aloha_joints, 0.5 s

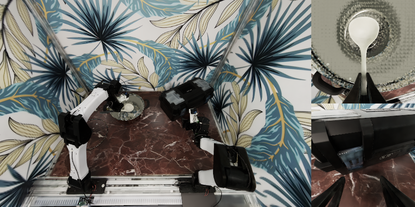R joints -7 84 25 33 -16 -11, 387 -306 96, 89 17 -43, 21 -98 4, 76. L joints -16 123 117 -77 0 23, 429 186 132, 11 -2 -99, -62 -79 -5, 11. Camera -39 -63 796, 62 -2 -78, -1 -100 1
[-0.282, 2.142, 2.040, -1.341, 0.003, 0.396, 0.11, -0.126, 1.469, 0.443, 0.582, -0.271, -0.185, 0.82]

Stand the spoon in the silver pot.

[-0.282, 2.175, 1.971, -1.329, 0.028, 0.419, 0.00, -0.209, 1.550, 0.596, 0.374, -0.577, -0.357, 0.77]
